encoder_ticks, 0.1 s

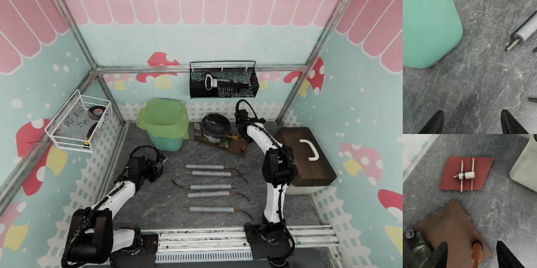R joints 7 119 104 -55 31 64, 481 -323 137, 36 -47 -81, -86 -50 -10, 51. L joints -8 76 36 -5 16 42, 341 216 93, 64 -34 -69, -70 -64 -33, 61. Camera -108 29 908, 63 -6 -77, -8 -100 2
2131,3399,3228,1427,2398,2773,51,1958,2916,2459,1990,2226,2525,61

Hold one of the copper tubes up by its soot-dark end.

2166,3194,3033,1502,2238,2842,52,1890,2971,2568,1752,2228,2716,53
